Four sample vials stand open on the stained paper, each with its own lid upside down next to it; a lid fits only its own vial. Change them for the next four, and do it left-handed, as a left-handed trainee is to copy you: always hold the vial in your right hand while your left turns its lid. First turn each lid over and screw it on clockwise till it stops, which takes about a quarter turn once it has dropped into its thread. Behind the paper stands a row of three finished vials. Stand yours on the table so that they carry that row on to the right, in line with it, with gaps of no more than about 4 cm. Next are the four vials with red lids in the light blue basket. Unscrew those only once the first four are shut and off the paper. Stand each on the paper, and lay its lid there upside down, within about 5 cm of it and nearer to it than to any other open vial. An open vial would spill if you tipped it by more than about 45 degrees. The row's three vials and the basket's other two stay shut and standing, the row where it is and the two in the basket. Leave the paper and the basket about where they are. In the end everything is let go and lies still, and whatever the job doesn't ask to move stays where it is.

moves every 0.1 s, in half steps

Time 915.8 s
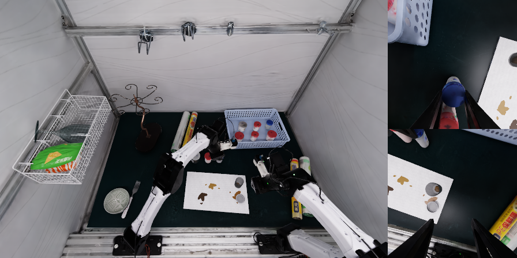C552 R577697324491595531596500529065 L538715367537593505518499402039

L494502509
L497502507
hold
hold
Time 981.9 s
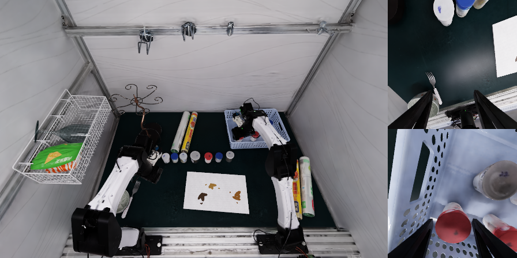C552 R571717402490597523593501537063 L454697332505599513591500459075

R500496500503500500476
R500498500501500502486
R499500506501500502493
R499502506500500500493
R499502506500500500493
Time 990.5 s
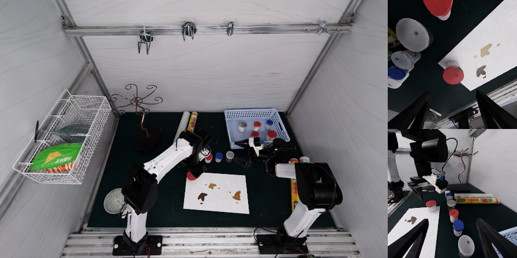C552 R553688361402505520520498598084 L502701340500600500566500425083

R501498504
R501498504
R501498504
hold
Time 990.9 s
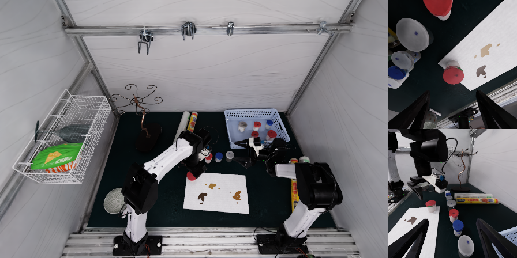C552 R553687361402505520520498598084 L502701340500600500566500425083

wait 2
L500518500
L498534501
L500552503
L500558507
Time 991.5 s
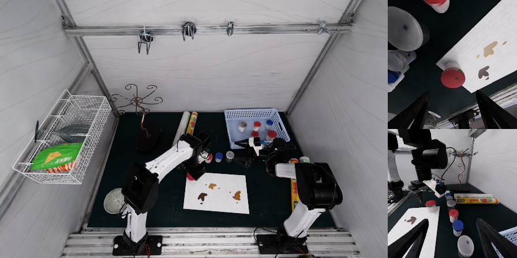C552 R553687361402505520520498598084 L501707339498600498566500425083

L505552511
L507546513
L508534514
L505530511
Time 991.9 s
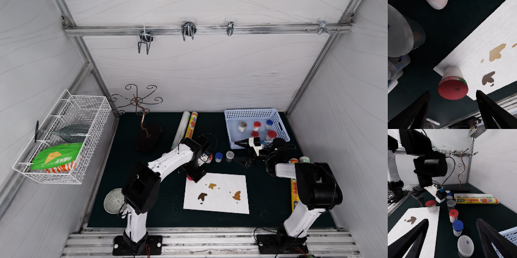C552 R553687361402505520520498598084 L501713339500600500566500425083

L504522509
L502516506
L499512506
L500510503
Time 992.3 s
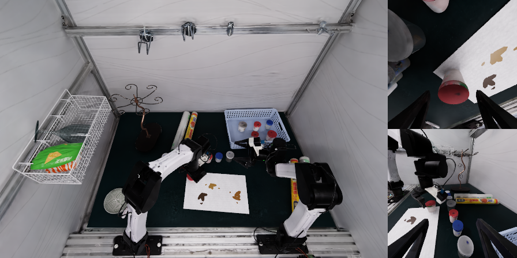C552 R553687361402504520520497598084 L502714340500600501566500425083

L498510501
L498510501
L498510501
L498506501
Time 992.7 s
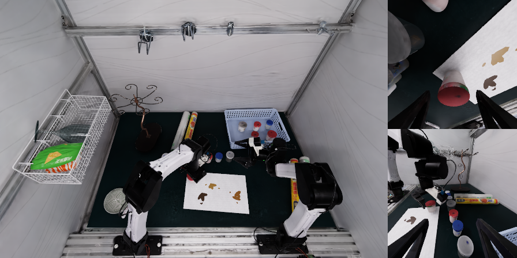C552 R553687361402504520520497598084 L502715340500600500566500425083

hold
hold
hold
L500500500500498500462
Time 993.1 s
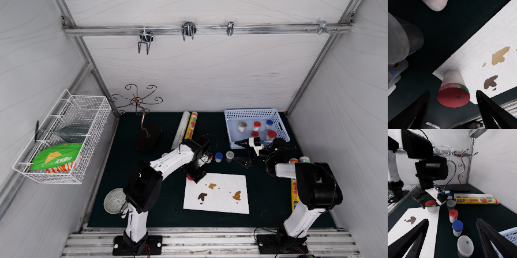C552 R553687361402504520520497598084 L502715340500600500566500425075

L500500500500498500462
L500500500500498500479
L500500500500500500494
L500500500500500500494
L500500500500500500494
R472502495500494503500 L499474498500498500504
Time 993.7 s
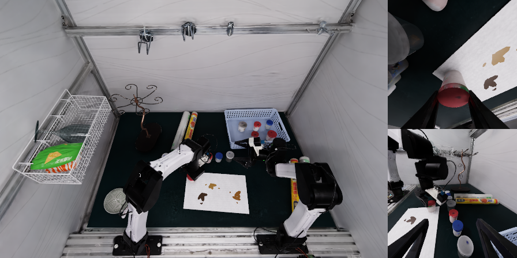C552 R553687361402504521520497598084 L502715340500600500566500425052

R443506492502490506500 L499450498
R402510484503482510500 L497410500500500497500
R373514478504476512500 L500376503
R363508478505476514500 L491368514509512481500
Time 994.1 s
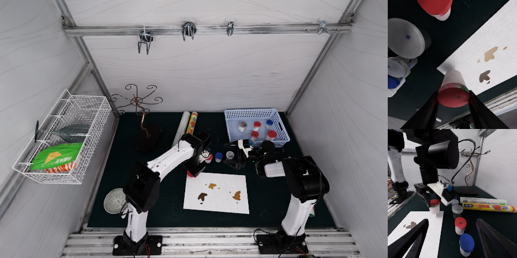C552 R537690358400501509509497600084 L502705342501600501566500425052

R364498482508478514500 L477372519511524467500
R370498483508480514500 L463388534519544447500
R375502484506482515500 L466392552529560427500
R405506487503486510500 L484412546530560429500
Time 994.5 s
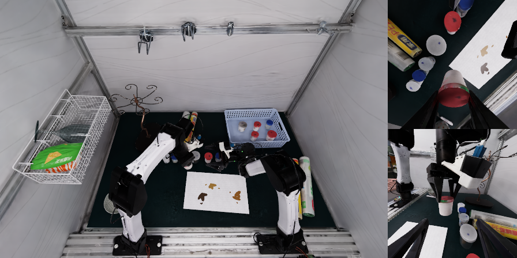C552 R515690355400494495495491600084 L493691349523597507556493417052

R431508490499492508500 L506432533527556439500
R466504497 L527452513520544459500
R484506502 L536464499515534470500
R495510504 L530470493510520480500
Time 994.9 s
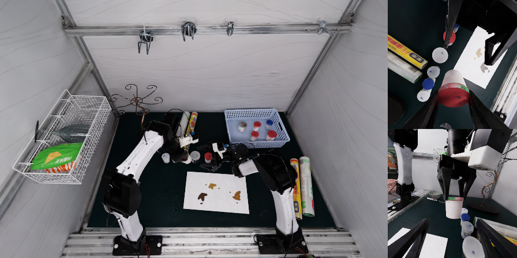C552 R509690354401491492493490599084 L492687353540592508539491409052

R497512502 L524472495508514484500
R497514502 L521472495508510487500
R497514502 L516474496506508488500
R496512501 L515476497507506490500
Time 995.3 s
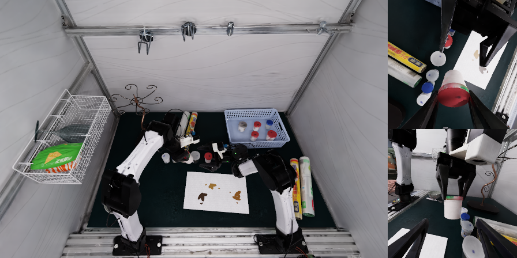C552 R509691355401491493493491599084 L494687353543590507536490407052

R497508500 L508478497505502494500
R496502498 L506482498504500495500
R498502497 L502492499
R498502497
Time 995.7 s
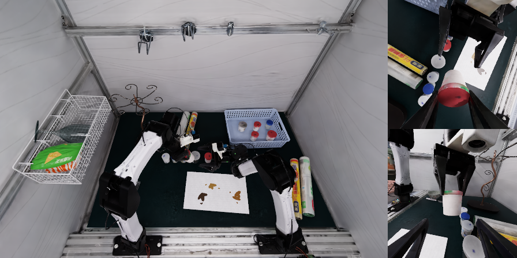C552 R509691355401491493494492599084 L495684352546588509534491407052

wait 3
R486504498
R470508499
R452508498
R442506502
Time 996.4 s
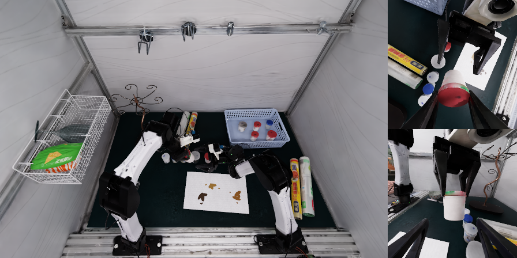C552 R504692353401491491492493599084 L495684352546588509534491407052

R445502505
R449500507
R464500508
R474500509
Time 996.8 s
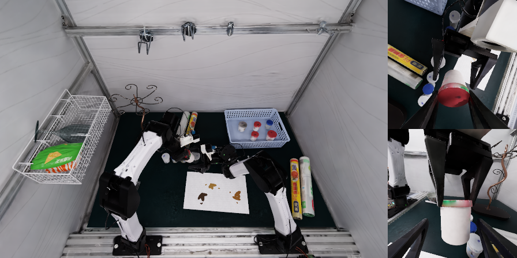C552 R496692353401491491492493599084 L495684352546588509534491407052

R488502511
R495502511
R499502508
R499502506
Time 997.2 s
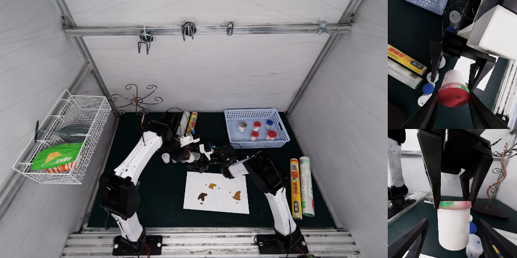C552 R495692353401491492493493600084 L495684352546588509535491407052

R498500504
R498500504
hold
hold
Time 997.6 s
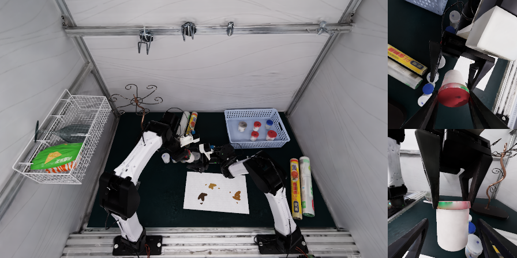C552 R495692354401491493493493600084 L495684352546588509535491407052

hold
hold
hold
R500500500500500500460
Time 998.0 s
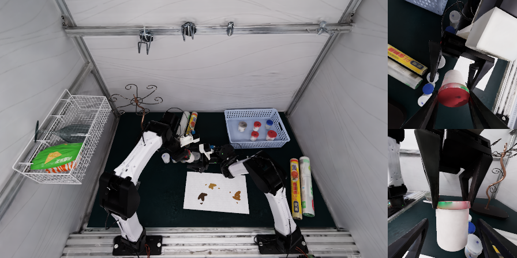C552 R495692354401491493494492599076 L495684352546588509535491407052

R500500500500500500460
R500500500500500500465
R500500500500500500485
R500500500500500500486
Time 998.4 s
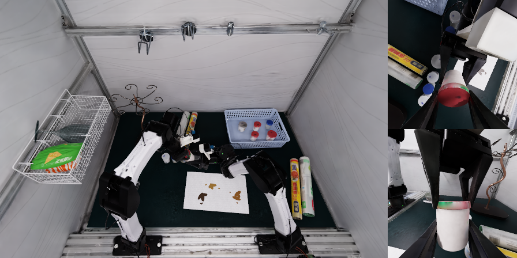C552 R495692354401491493494492599046 L495684352546588509535491407052

R500500500500500500487
R500500500500500500487
L500500500483468497500
L500500500465434493500
L500500500451408491500
L500500500442394488500
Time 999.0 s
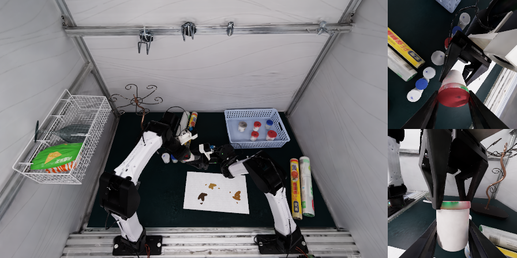C552 R495692354401492493494492599046 L495684353546589509559478422052

L499500498439386487500
L500500497436382487500
L502498496435380485500
L502498496435380485500
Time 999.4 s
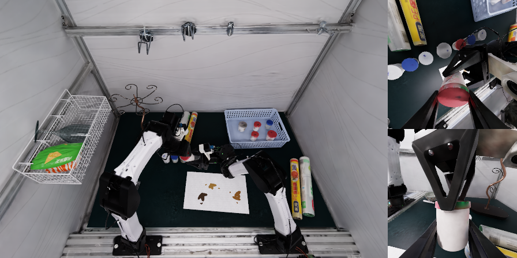C552 R495692354401492493494492599046 L494684353545589510587459475052

L504498495434380483500
L505498496436380482500
L505498496453414487500
L506498495470446489500
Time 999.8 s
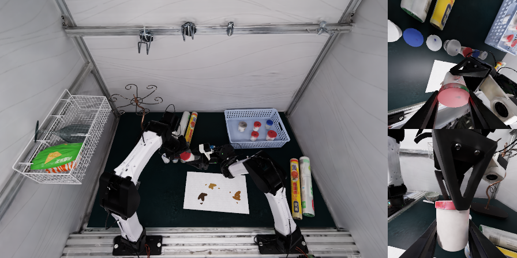C552 R495692354401492493494492599046 L494684353544589510584455532052

L505494496484474494500
L504492495492488496500
L501484494495494496500
L495476494
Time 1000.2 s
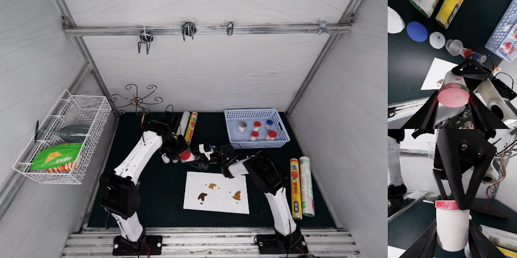C552 R495692354401491493494492599046 L493684353544589509580456540052

L493470493
L493468493
L497476492
L499486491
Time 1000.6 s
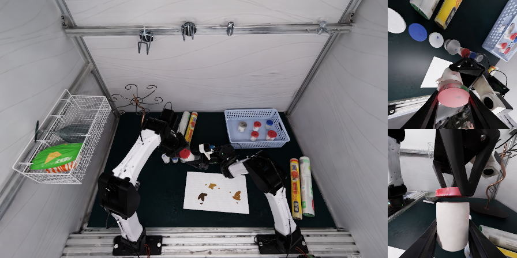C552 R495692354401491493494492599046 L493680353545589510580455541052

L496496491
L496496491
L497496492
L497496492
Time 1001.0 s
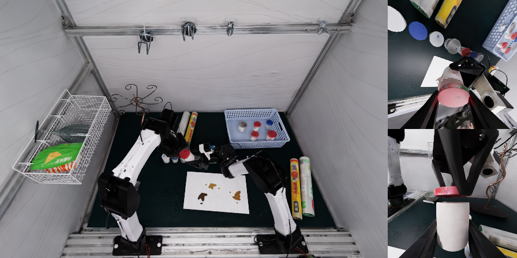C552 R495692354401492493494492599046 L493680353545589509580456541052

L495496494
L496496495
L499496496
L500496497
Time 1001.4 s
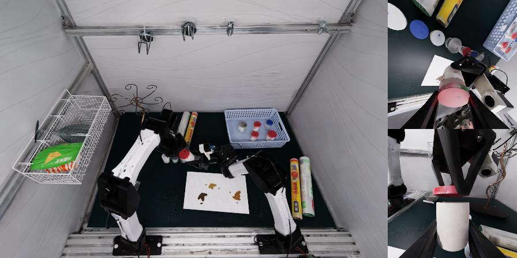C552 R495692354401492493494492599046 L492680352545589508579456542052

L500496497
L502496499
hold
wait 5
L499496498502500499490
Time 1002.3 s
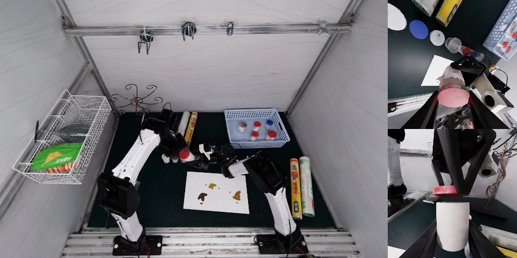C552 R495692354401492493494492600046 L492680352545589508580456541052

hold
L499498498500500500504
L493490497
L488482497
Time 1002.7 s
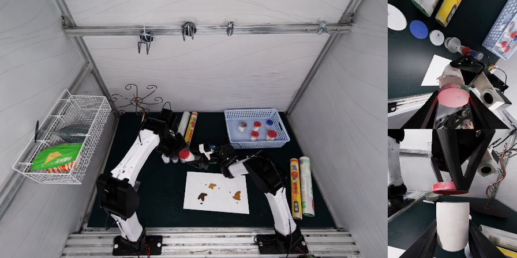C552 R495692354401492493494492600046 L492679352545589509580455541052

L477470495501504502500
L468464493502508503500
L452496481503524515500
L441526466505542524500
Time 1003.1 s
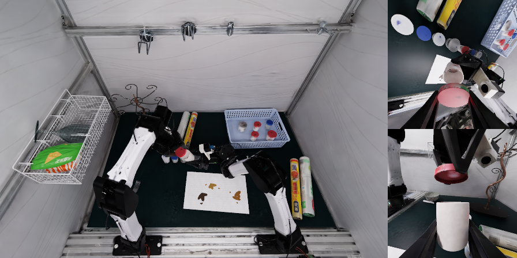C552 R495692354401492493494492600046 L488675351544589509583455534052

L425576450507564537500
L411612438509582547500
L403634437512594555500
L400634446520600555500
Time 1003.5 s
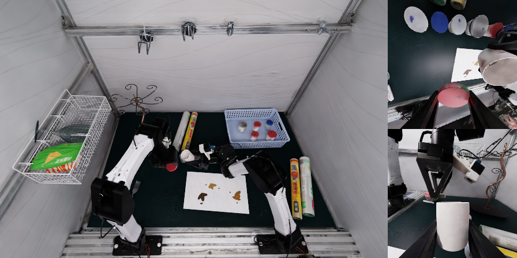C552 R495692354401492493494492600046 L477691339527596496596473500052

L406628462523598552500
L411622473525592549500
L433612492522570538500
L450606506520552528500
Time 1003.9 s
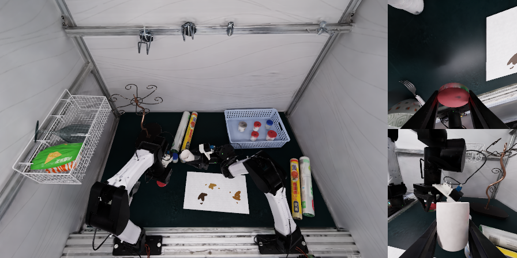C552 R495692354401492493494492600046 L465710330506600494591492459052

L471590521514530517500
L483582524513518511500
L492568523510508507500
L493566515505504506500
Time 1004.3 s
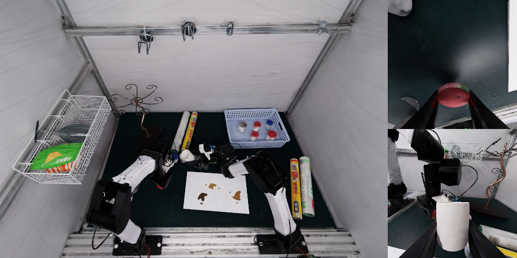C552 R495692354401492493494492600046 L464720332503600500586498450052

L491552509500502507500
L492540506499500506500
L491530501497500507500
L489526495496500508500
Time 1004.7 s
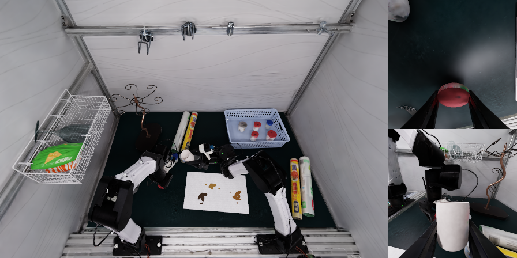C552 R495692354401492493494492600046 L464723334504600503586499449052

L490524493495500506500
L487524489493500507500
L487524489493500507500
L489524488493500507500
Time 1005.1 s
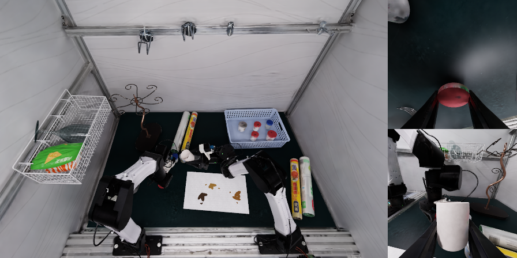C552 R495692354401492493494492600046 L464724334503600503586499449052

L490520490493498507500
L493512493496498505500
L494504499
hold
